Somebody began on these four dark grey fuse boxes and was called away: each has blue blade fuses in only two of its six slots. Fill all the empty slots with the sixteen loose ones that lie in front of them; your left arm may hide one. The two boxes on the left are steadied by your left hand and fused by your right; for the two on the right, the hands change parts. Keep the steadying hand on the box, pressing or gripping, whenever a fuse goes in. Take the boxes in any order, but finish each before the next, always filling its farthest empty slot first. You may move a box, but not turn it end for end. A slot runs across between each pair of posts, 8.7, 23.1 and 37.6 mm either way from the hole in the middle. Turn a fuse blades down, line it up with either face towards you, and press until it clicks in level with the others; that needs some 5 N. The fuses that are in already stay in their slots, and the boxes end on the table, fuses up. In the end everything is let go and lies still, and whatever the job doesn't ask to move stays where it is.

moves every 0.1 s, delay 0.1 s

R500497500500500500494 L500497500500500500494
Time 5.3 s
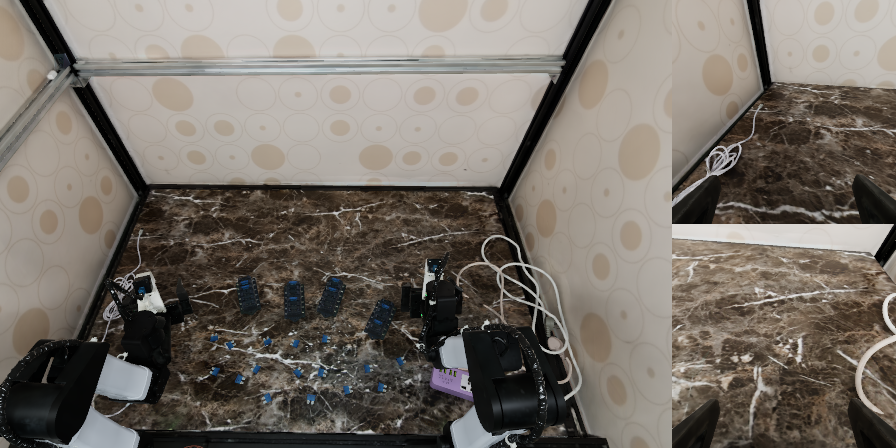C552 R557718372507551585600494496095 L394704365467518592594505533095

R500494500500500500494 L500494500500500500494
R500487500500500500489 L500487500500500500489
R500478501501500500489 L500480500501500500489
R499470503502499500489 L500476501500500500489
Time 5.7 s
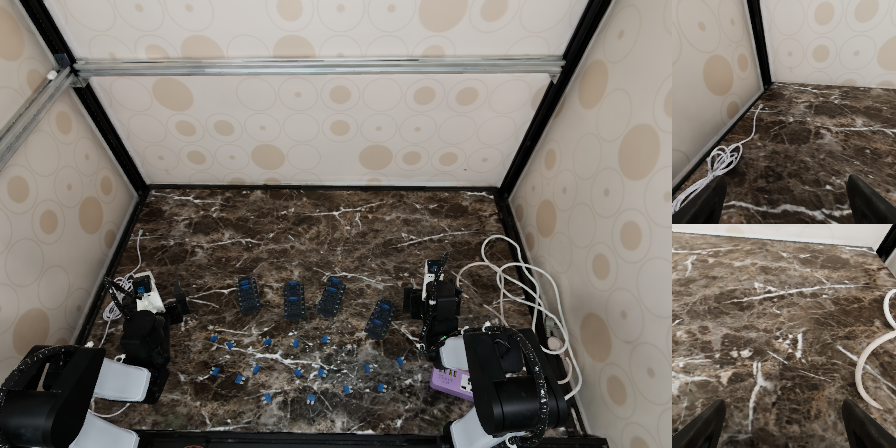C552 R557718371507553584600493496083 L393702364467518593594505533083

R497468505502499500489 L501478502498500500489
R489472505498494499489 L505489500492502498489
R481477502494489499489 L509498497486504496489
R467482499490480498489 L516512493478507493489
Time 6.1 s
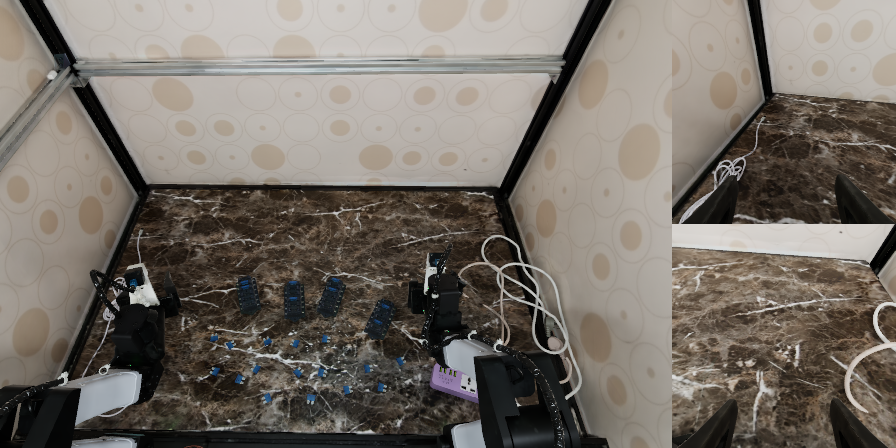C552 R556711372506553585600493498067 L393694364467517593594504533067

R456485496486474497489 L523521490471509491489
R448489493484468497489 L528530486465509489489
R444490490482466497489 L530536482461509488489
R444492487482464498489 L530538478459507488489
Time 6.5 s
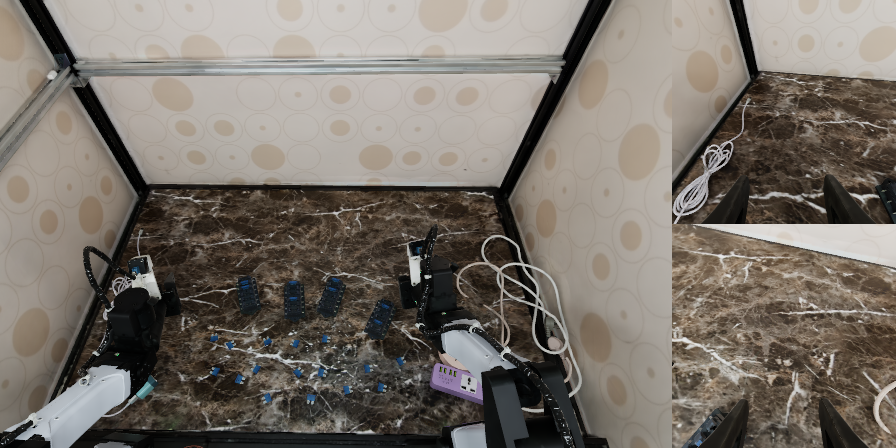C552 R544706372487562577597493522050 L399694364476538589597503525051

R443494485481464499489 L529537475459506488489
R443499483481464500489 L528536473458504488489
R443500481480464501489 L527535471458502488493
R443498480481464503489 L527533469458501489500
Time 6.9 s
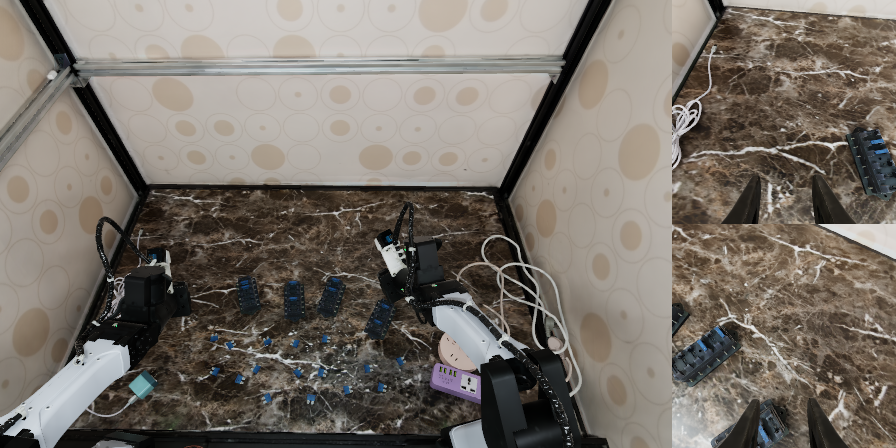C552 R528702372464573558584498554034 L408700361488569572598499518035

R443494481482464505489 L527530467458499491500
R444493479483465507489 L527527466458498492500
R444493478483466508490 L526525465458496493500
R445492476482467509494 L523523464459494495500
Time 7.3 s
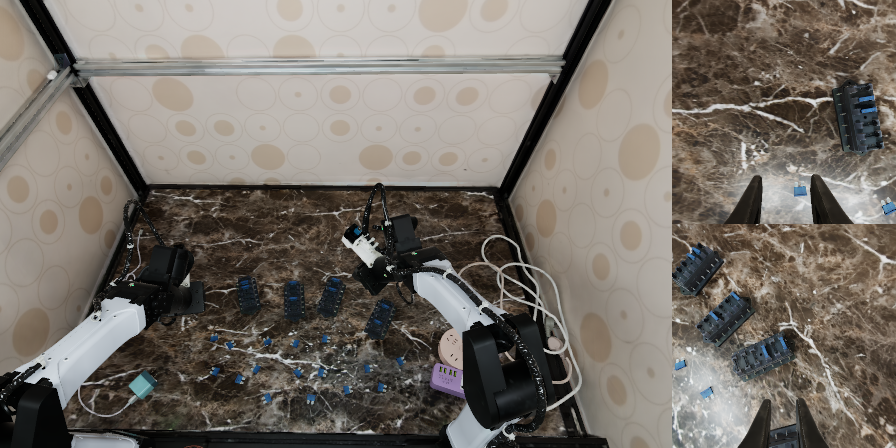C552 R511700371446578532562511578017 L417707358496591542598497518034

R445491476482467510500 L522521463460494497500
R446490475482469512500 L516519465466494499500
R447489473482470513500 L512516467472494500500
R448488472481472514500 L505514470479495501500
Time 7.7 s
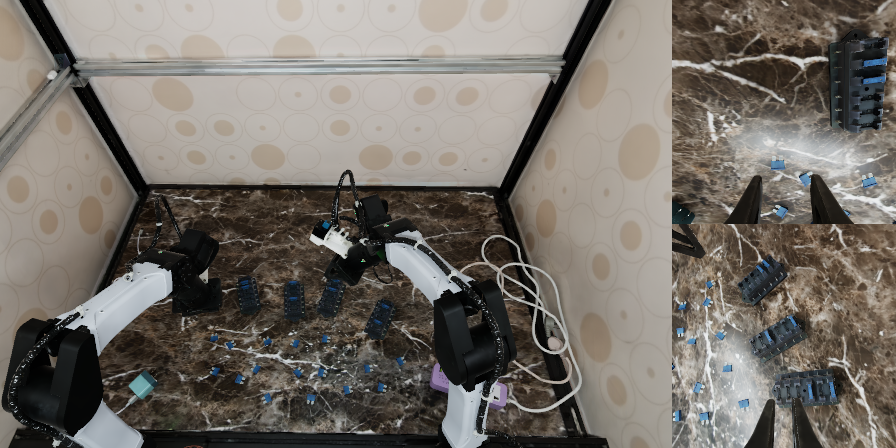C552 R494698371434575504535525590014 L424713354499599513597498522034

R449487473480473515500 L501512475485497501500
R456487473481477514500 L499511480490498501500
R463487474482480513500 L499512483492498501500
R477489475484486510500 L498513483492499501500
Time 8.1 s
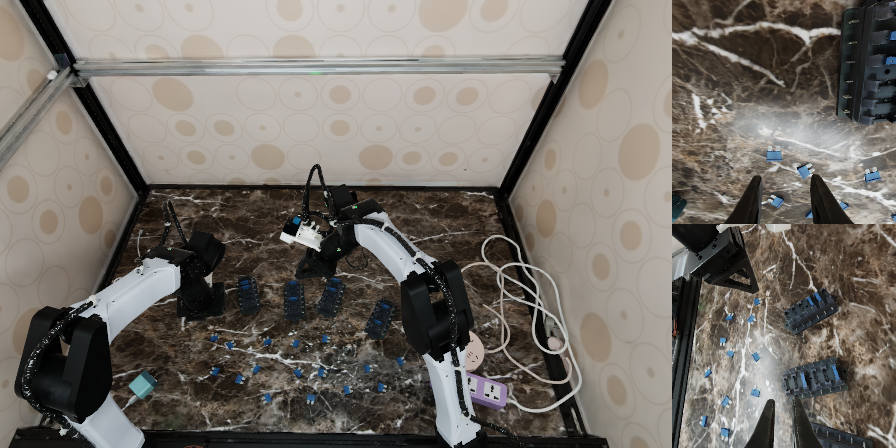C552 R477696369428566479508538592014 L425716352499600505597500525034

R486489479487490507500 L498513484492499501500
R496492481489494505500 L498510484492499502500
R499493485491496503500 L498508485493499502500
R499495487492497503500 L497507484493499502500
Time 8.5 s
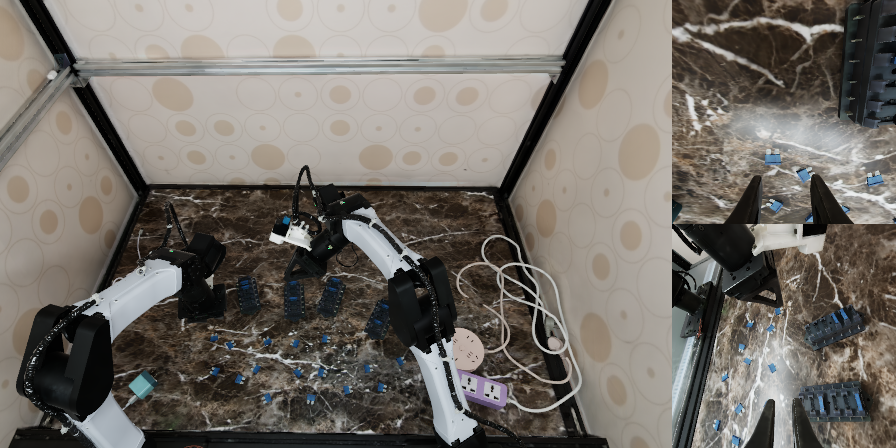C552 R473695367426560469498544590014 L426718352500600504597499525034

R499495489493498502500 L497507484492499502500
R499495490494498502500 L497507483492499502500
R499496491494498502500 L497505484493499502500
R499497492495498502500 L498504486494500501500
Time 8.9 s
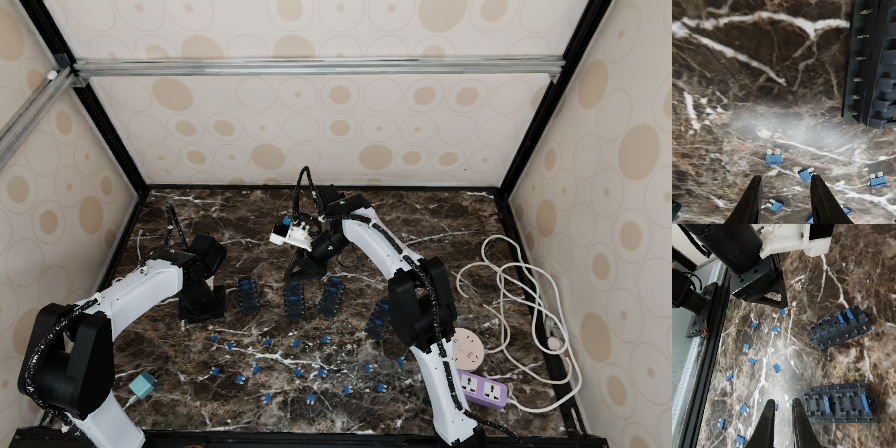C552 R473694366426559467497546589014 L425719351499600502597500525034

R499498494496499501500 L499501491496500501500
R500499495 L499500496
R500500498
hold
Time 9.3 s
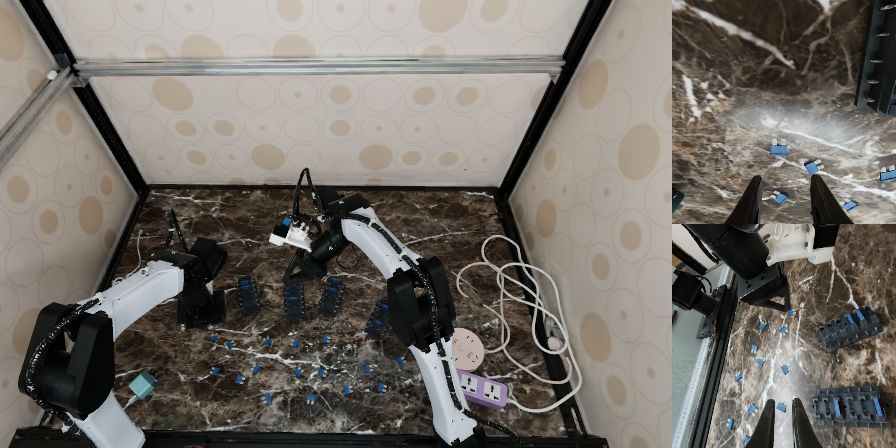C552 R472694364426556464495550587014 L425720348498600498597503526034

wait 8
L500502502
L499504503502500499500
L497509504504501499500
L496514505506501499500
L496517504505502499500
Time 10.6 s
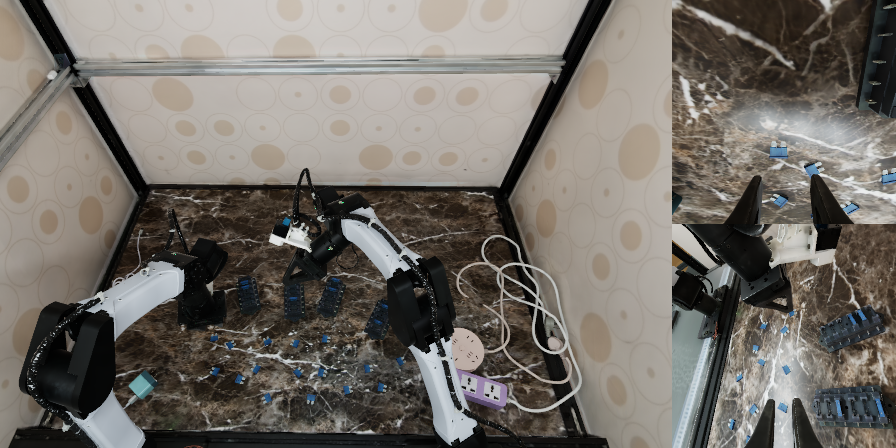C552 R472694364426556463495550586014 L425721347498600498597502526034

L497516506506502499500
L498512508506502499500
L498511507505501499500
L497507506503501499500
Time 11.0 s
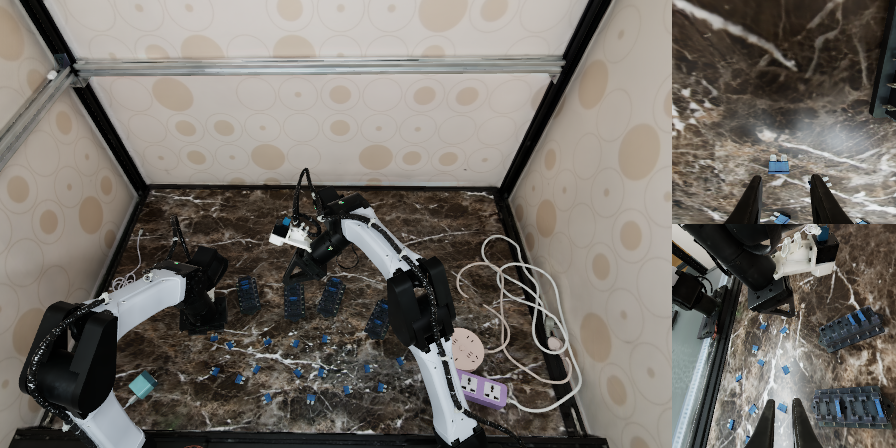C552 R472694364426556463495550587014 L425726347499600500597501524034

L497505505
L497503503
L497502502
L497502502
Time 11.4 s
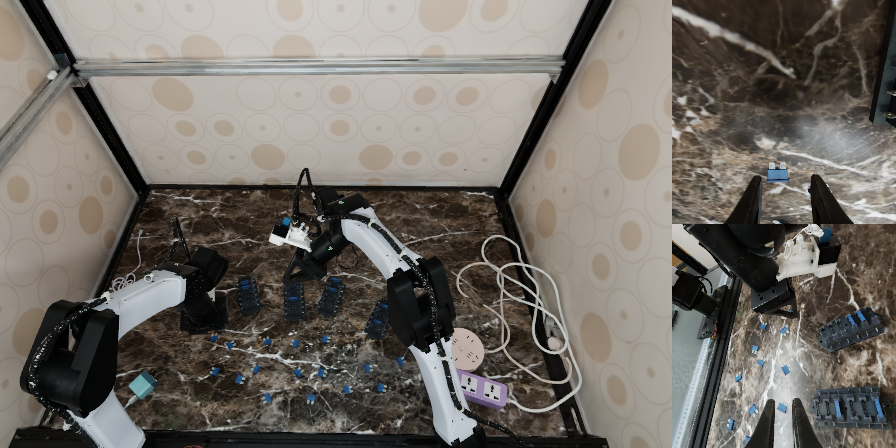C552 R472694364426556463495550587014 L425727348499600502597500524034

L498502501
L499501501
L500500500
hold
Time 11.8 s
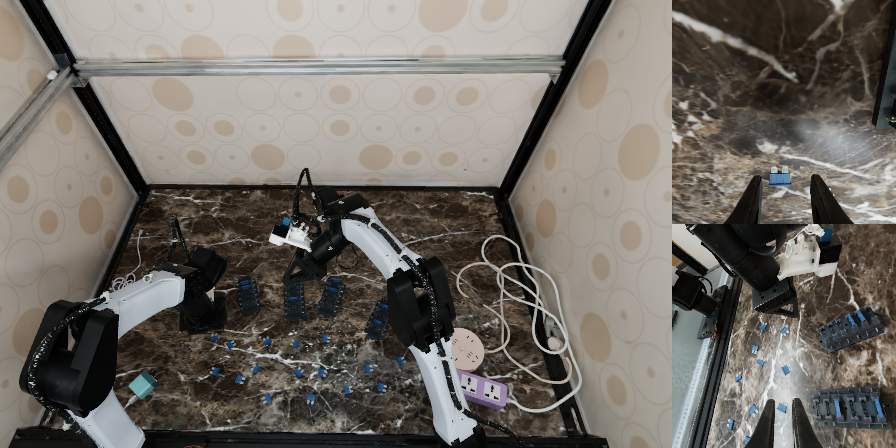C552 R472694364426556463495550587014 L424727348499600503597500524034

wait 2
L498502499
L496505499499499501500
L495510496496499501500
L496513495495500502500
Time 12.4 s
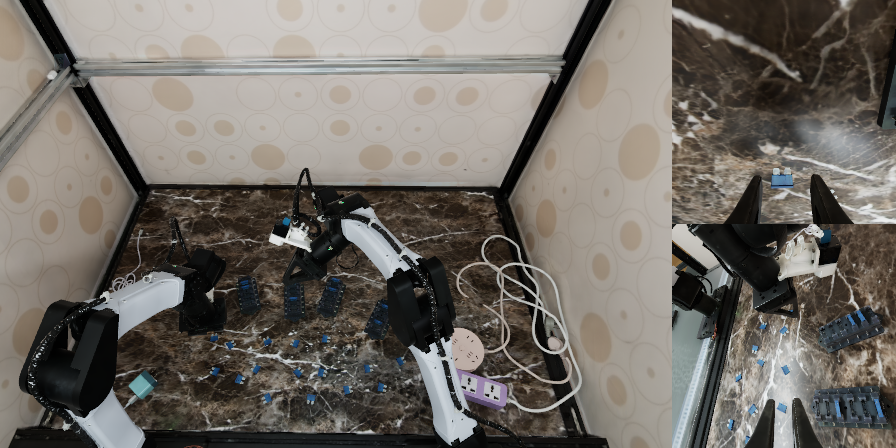C552 R472694364426556464495550587014 L424728348499600502597500524034

L498514494494500502500
L499512494495500502500
L499507496
L500503498
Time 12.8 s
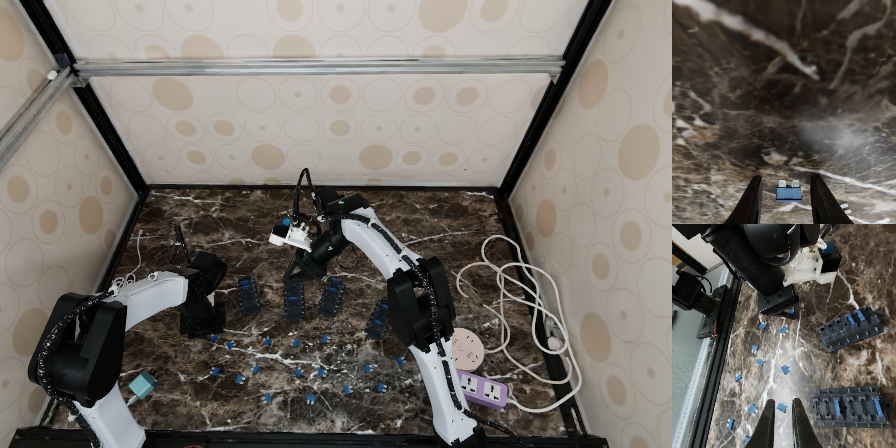C552 R472694364426556464495549587014 L423732347498600497597502524034

L500503498
L500503498
L500503498
L500503498
L500503498
L500503498
L500503498
L500503498
L500503498
L500503498
L499503498
L499503498499500501494
L498503498499500501494
L498503498499500501489
L497503498499500501489
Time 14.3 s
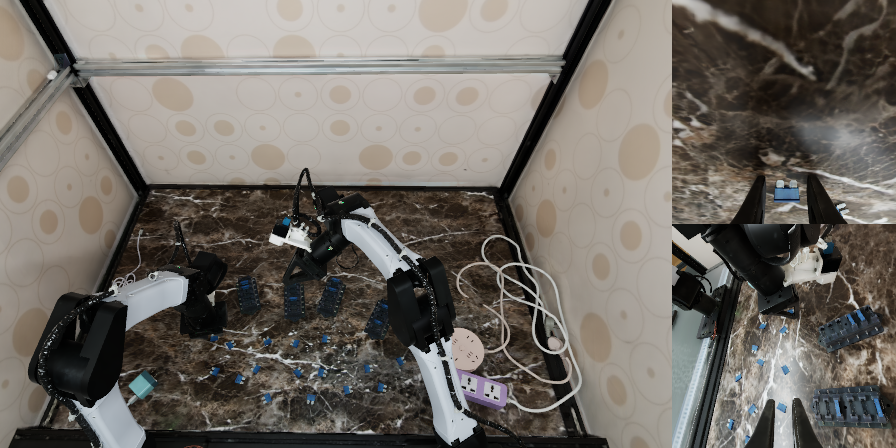C552 R472694364426556464495550587014 L423732347499600497597502524027

L497503497499500501489
L498503497499500501489
L498503497499500501491
L498503497499500501493
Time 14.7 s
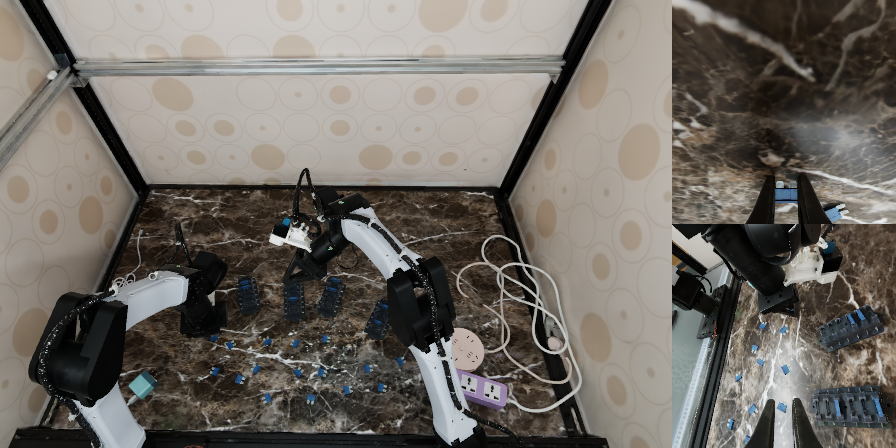C552 R472694364426556464495550587014 L423732347499600497597502524016

L498503497499500501495
L498503497499500501495
L498501497499500501504
L498499497
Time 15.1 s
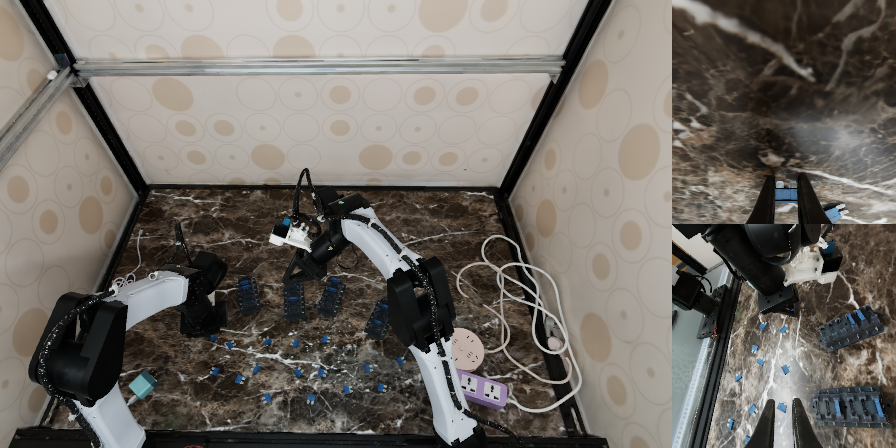C552 R472694364426556464495550587014 L423732347499600497597502524016

L498495497
L498490497
L498486497499501502500
L499481496499503502500
L502477496501513504500
L506472499503523506500
L513468497505540511500
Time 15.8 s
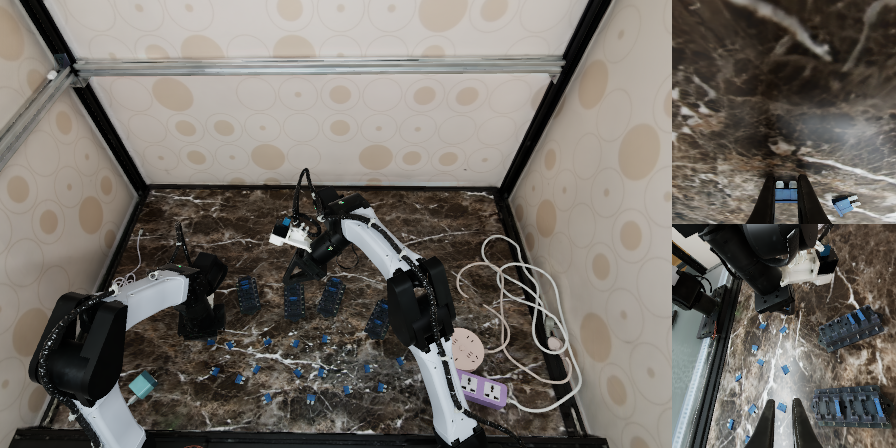C552 R472694364426556464495550587014 L422731344495600493598506519016

L516464495507553514500
L517461494507563517500
L514462493506567520500
L511465490503568523500
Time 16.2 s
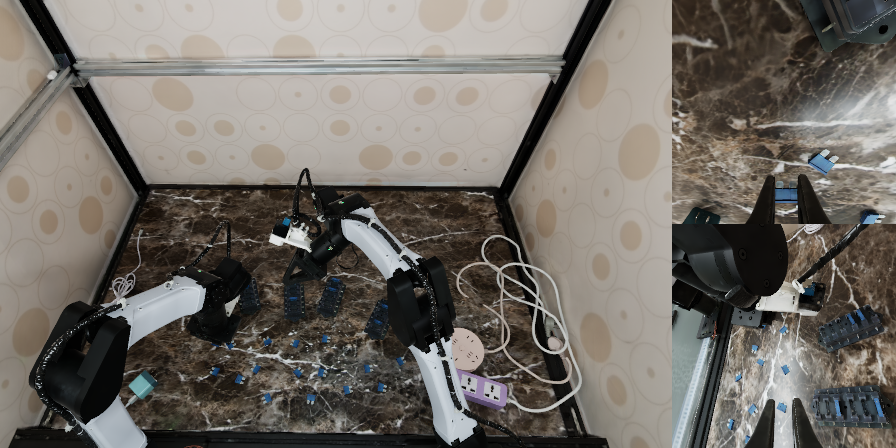C552 R472694364426556464495550587014 L429725341481598502593519469016

L510467488502569526500
L509467488501568528500
L510465489502567529500
L510464491502566531500
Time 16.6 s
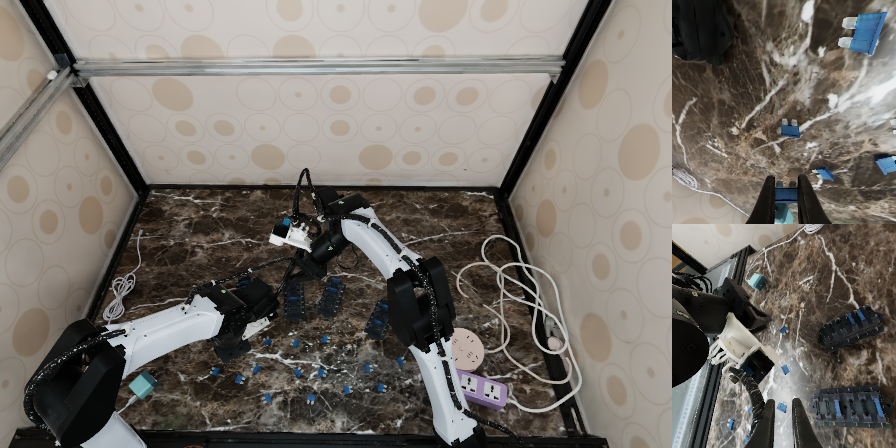C552 R472694364426556464495550587014 L435719336466592521545535418016

L510464492502565532500
R498500497 L511465492503563535500
R495500494500498500500 L512464492504561536500
R484499479500494500500 L513464492505559538500
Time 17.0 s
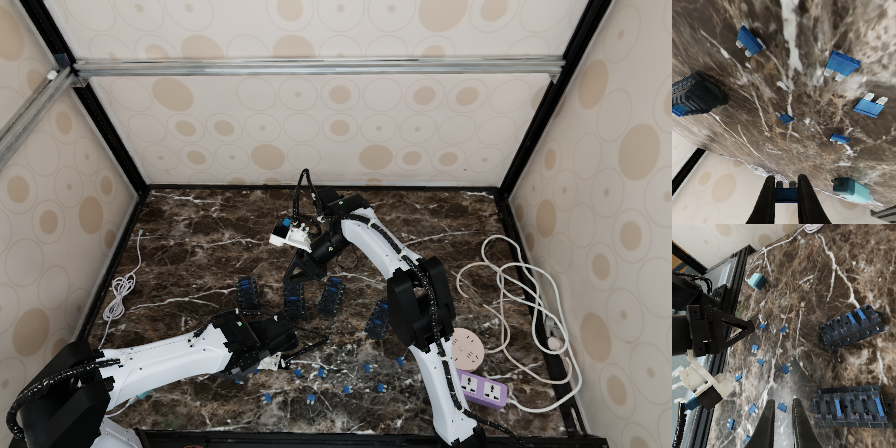C552 R472694364426556463495550586014 L441713332462581545473537411016

R473497466501489501500 L513463493506557539500
R461497446501484501500 L511465495507549536500
R454496435501481501500 L510467497508542532500
R457494439502482502500 L507472500507529523500
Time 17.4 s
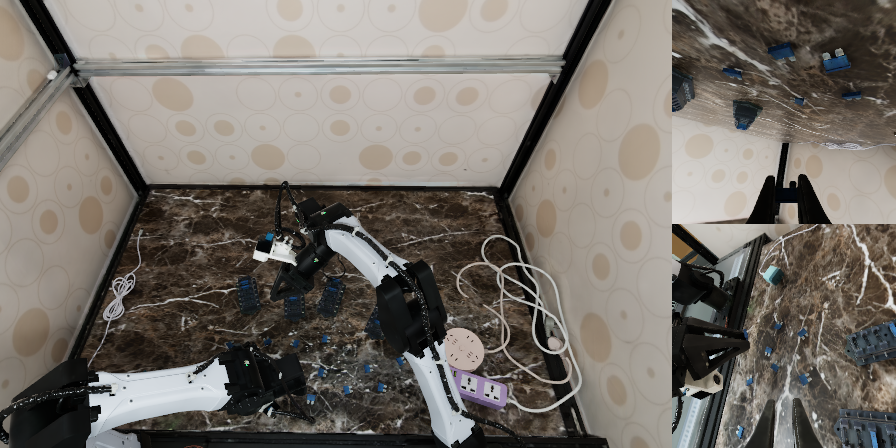C552 R464696352432557454486552584014 L446707327467567567419517444016

R462491448503484503500 L505476502507519515500
R475491469503490503500 L503480504506511507500
R485491485503495503500 L502483504505506502500
R493492499503498503500 L501485503504503499500
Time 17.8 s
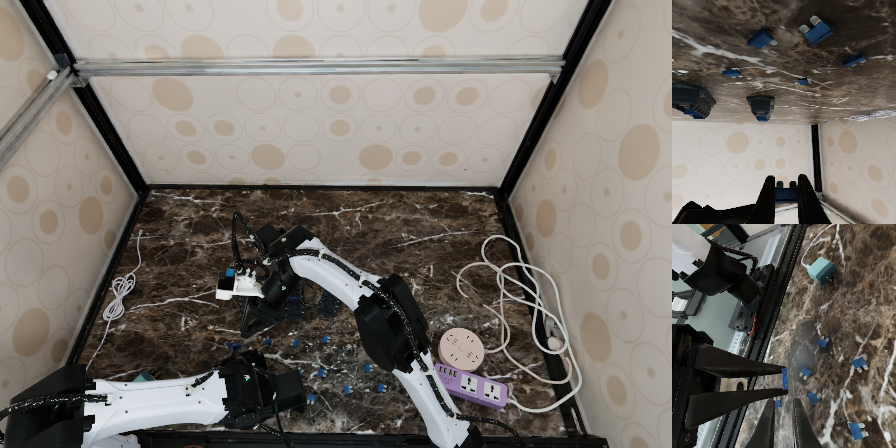C552 R452696334441557442471552580014 L447704327470560574408502461016

R496493503502500503500 L502485503504502497500
R496493504502500503500 L502486503504502497500
R496493503502500502500 L502488502504501497500
R496493503502500502500 L502493501503501498500
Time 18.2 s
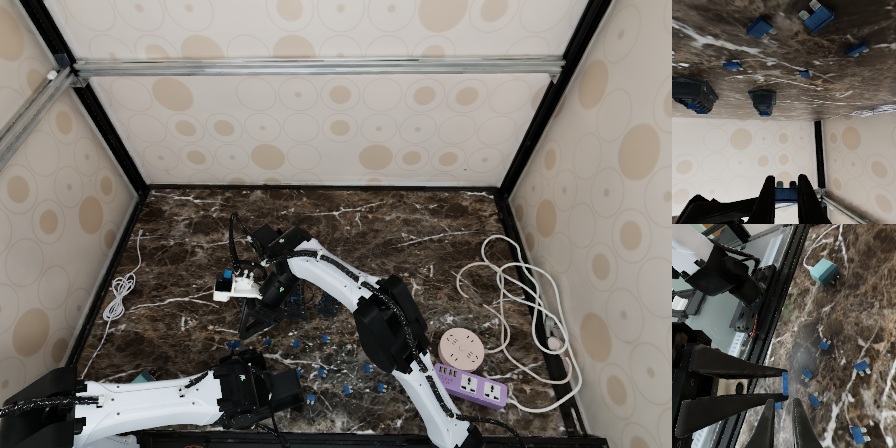C552 R452696334441557442471552580013 L447702327472558576407503463016

R496493503502500502500 L502497500
R497495503
R499498501
hold
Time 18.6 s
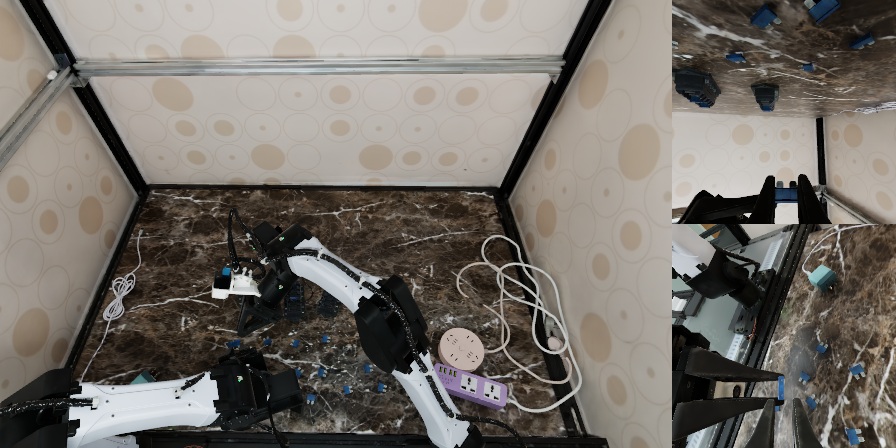C552 R451694334440556443470550581013 L447701328473557577407504464016

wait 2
R497502498
R495503496
R491506493
R488508490501499500500
R489511488
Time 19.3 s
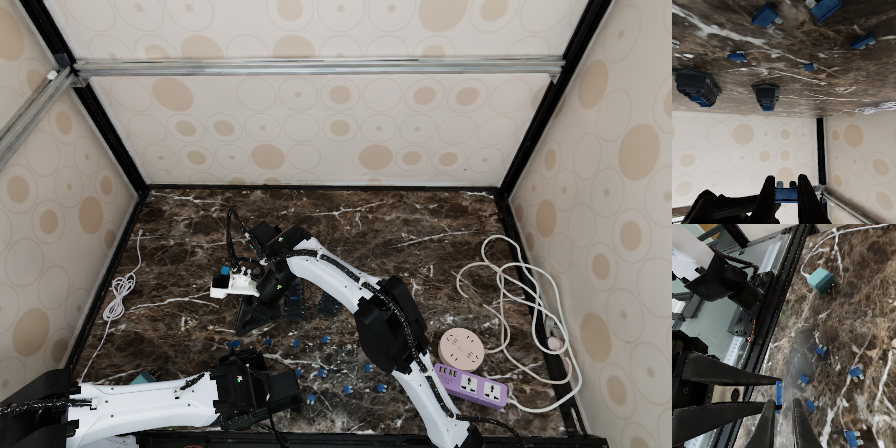C552 R449694334440556444470550582013 L448701327473557578407504464016

R492513489
R497512493
R500509497
R500505498
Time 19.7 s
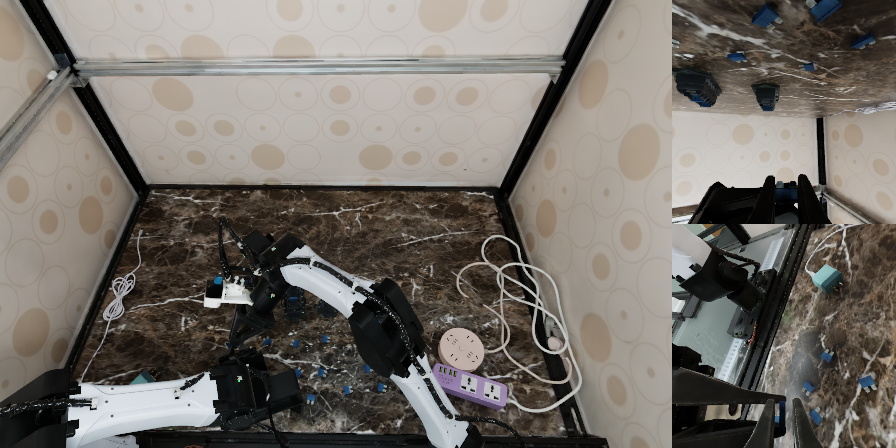C552 R447697331441556442470551581013 L448701327473557578407504464016

R500502498
R501501498
R501500497
R501500497
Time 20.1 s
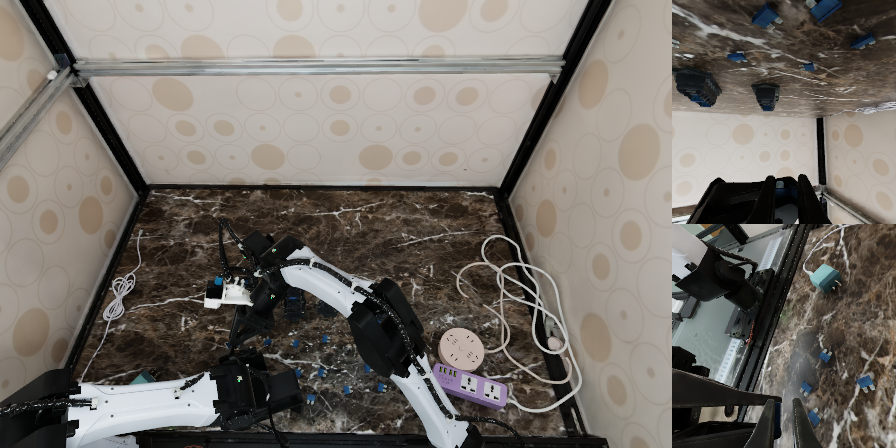C552 R447698331441557443470551581013 L448701327473557578407504464016

R501500497
R501499498
R501498498
R501498499 L499499501
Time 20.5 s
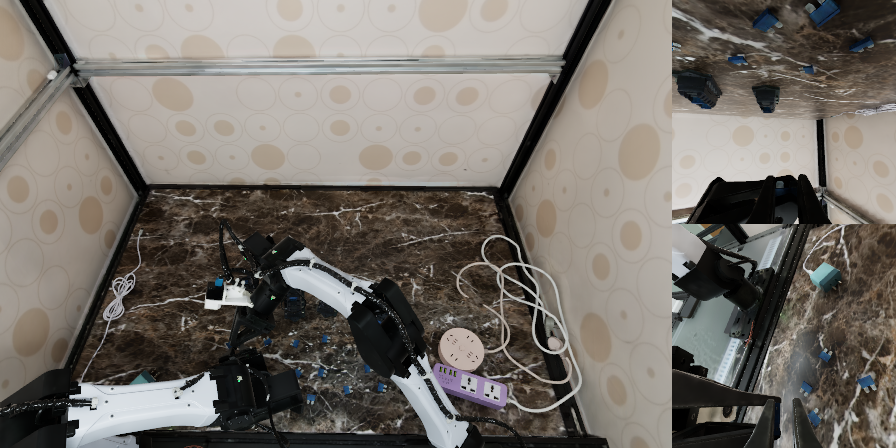C552 R447699331440556443470550581013 L448701327473558577407504464016

R501498499 L499499501
R501498499 L499499501
R501498499
R500498499
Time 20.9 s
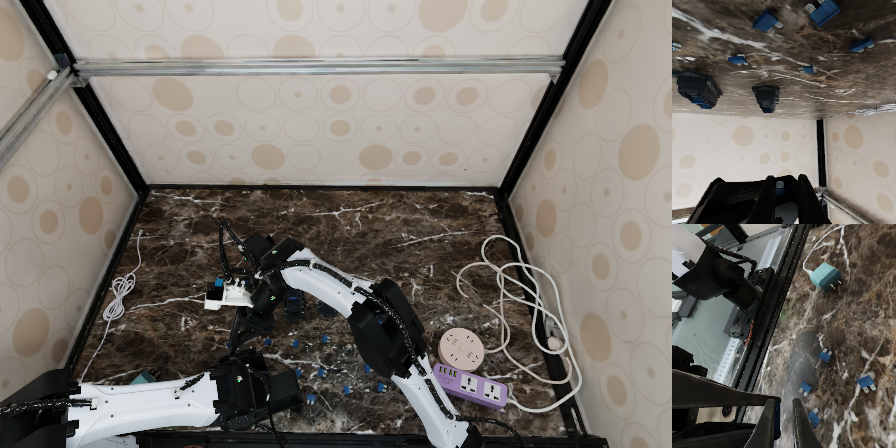C552 R447699331441557443470550581013 L448701327473558577407504464016

R500498499
R500498499
R500498499500499500495
R500498499500499500495
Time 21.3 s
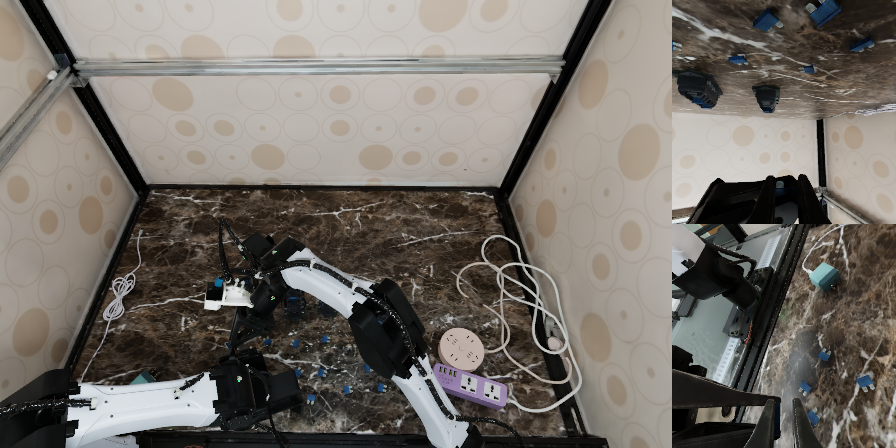C552 R447699331441557444470549582012 L448701327473558577407505464016

R500499500500500500494
R500499502500500500495 L500499501
R500499503500500501495 L500498501
R500499503
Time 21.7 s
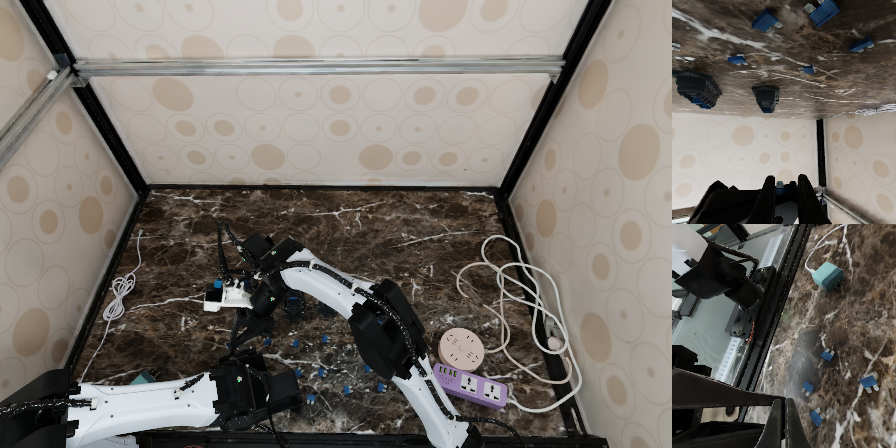C552 R447698330441557443469550581004 L448701327473558577407505464016

R500500502
R500500502
R500500501500500500504
hold
hold
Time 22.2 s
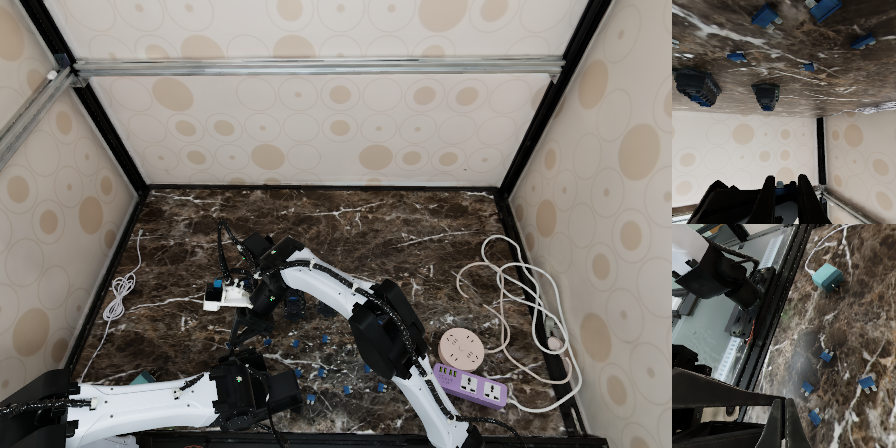C552 R447698330441557443469549582004 L447701327473557578407505464016

hold
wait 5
L501501500499500500540
L501501500499500500540
L501501500499500500540
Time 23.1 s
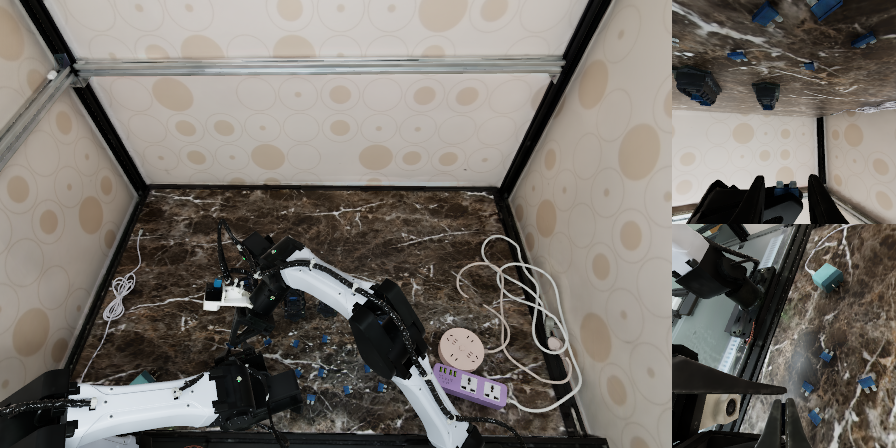C552 R447698330441557443469549582004 L448700328473557578407505464042

L500502499499500500522
L500502499499500500514
L500502499
L500502499
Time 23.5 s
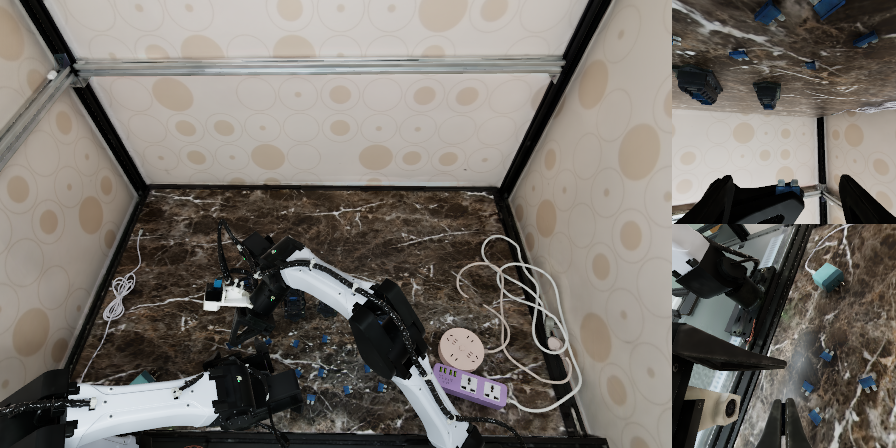C552 R447698330441558443469549581004 L448700328473557578407505464075

L500502499
L500502499
R499500501 L501503497
R498498502 L502503494
R498497506500501500500 L503505491499498498500
R498497509501502500500 L504507488500496496500
R499504524505505500500 L502509494502488486500
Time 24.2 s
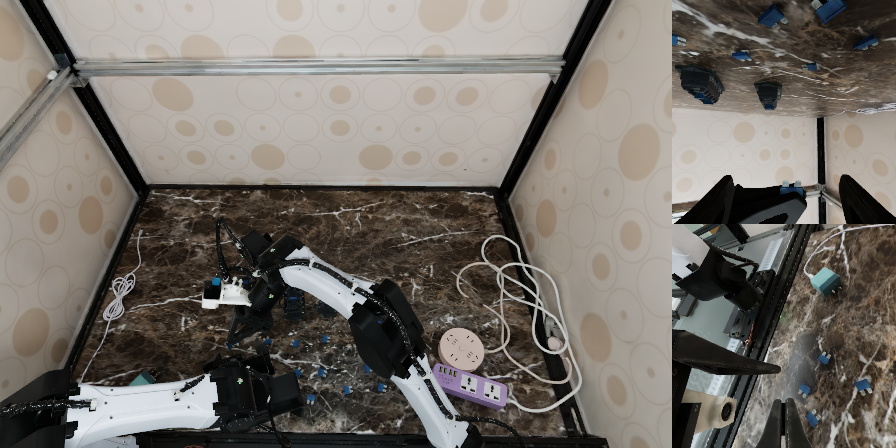C552 R446697331440557444468547582004 L449700327474557578407507464075

R500510540508508501500 L500511501504479476500
R499518563514513501500 L497513511507469463500
R498524579519516502500 L498515518510461453500
R495526587523519503500 L499517523513455445500
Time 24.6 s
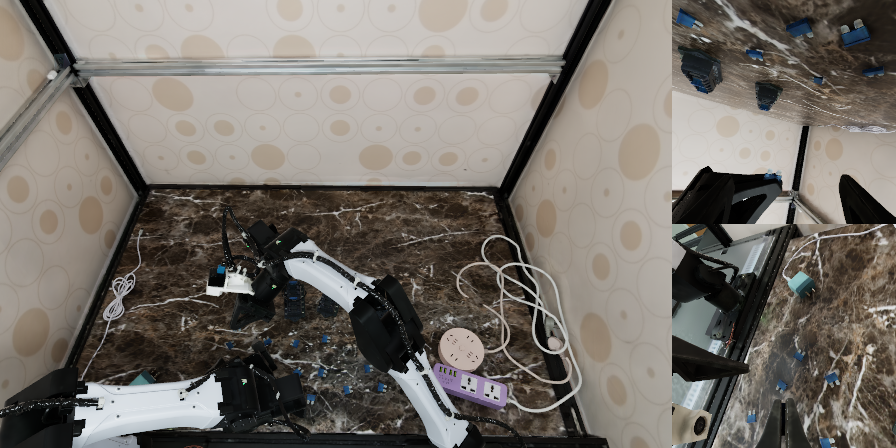C552 R446699342436560452473541587004 L448702327472558577419529449075

R493526590525520504500 L501519524514453442500
R492523588525520505500 L502520524516452440500
R491521587524521506500 L501522524516451440500
R492516572521518505500 L501523524517451440500
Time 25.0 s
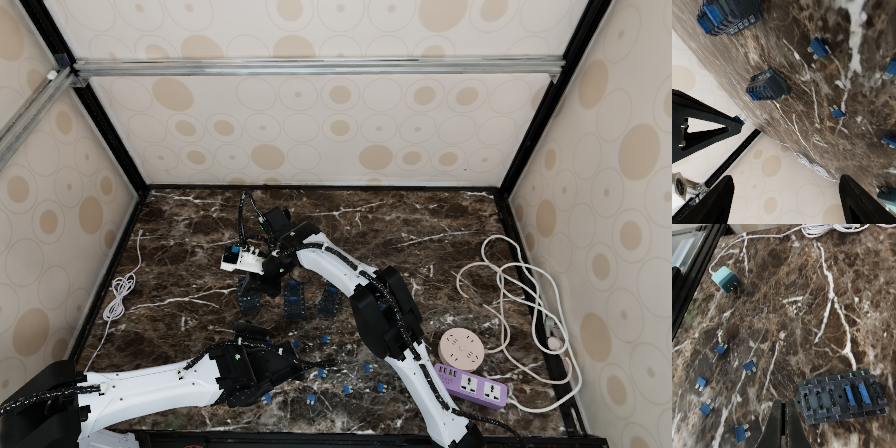C552 R446708366428565477488522597004 L446705335470562573475569431075

R493510559518516505500 L502522525517450440500
R494504537513511504500 L503521525518450439500
R495502523509507504500 L504520526519449439500
R498506512506505502500 L504520526520449439500
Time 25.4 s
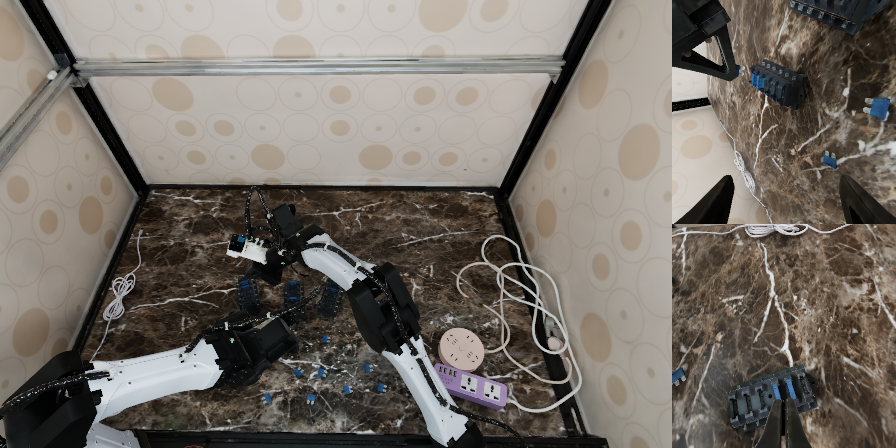C552 R444713379424565495499507600004 L444709343470566569546574450075

R500510506503504501500 L504520527520449439500
R501508505503504501500 L503519526520452441500
R500503505503504501500 L503518526519454443500
R499498506503503502500 L503517524516462453500
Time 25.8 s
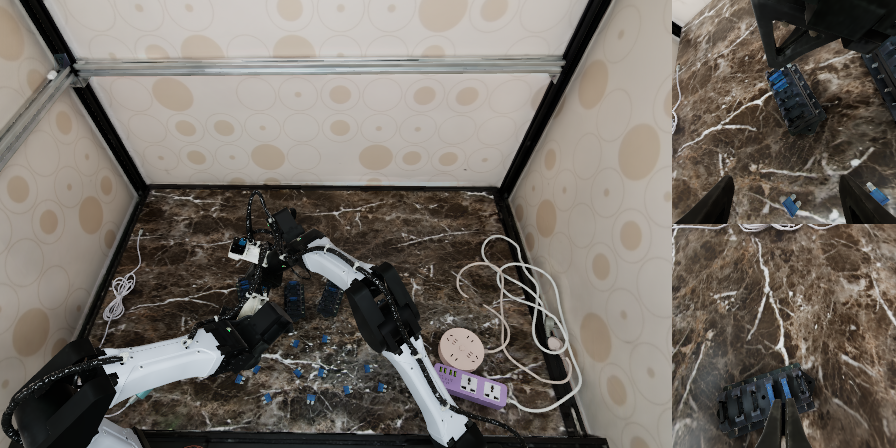C552 R445716380424565496501506600004 L443714350471567568591541498075

R499495507503503502500 L504517522513470462500
R499494507503503502500 L503518518509481474500
R499494506503503502500 L502518516506489483500
R499494506503503502500 L500519515503495490500
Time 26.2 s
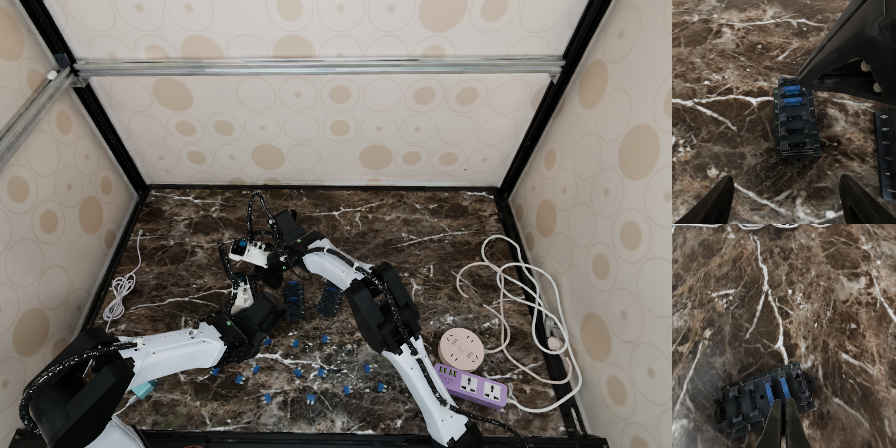C552 R445717380424565497501506600004 L443718357473568568595508529075

R499495505503503501500 L499520515502498494500
R500493504502502501500 L499521515501500495500
R499491503 L499521515501501496500
R500491502 L499519514500502497500
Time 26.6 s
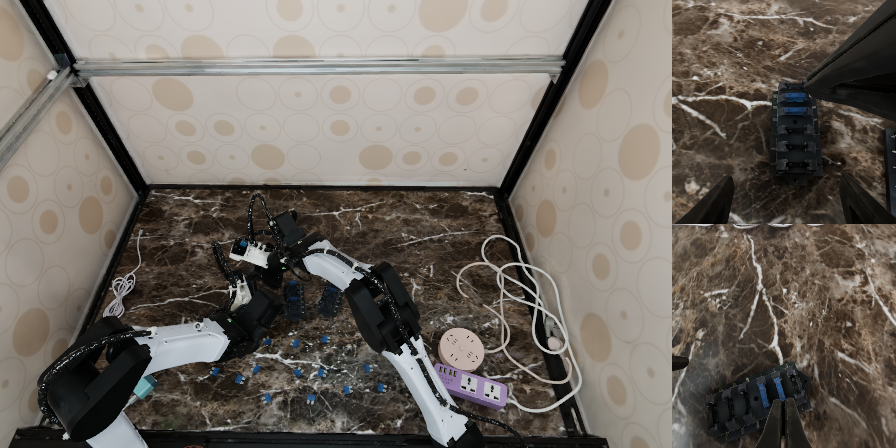C552 R445718381424565499503505600004 L442722361474568568594503534075

R500492500 L500517513
R500492500 L501514510
R500492500 L502511508
R500493500 L503507506
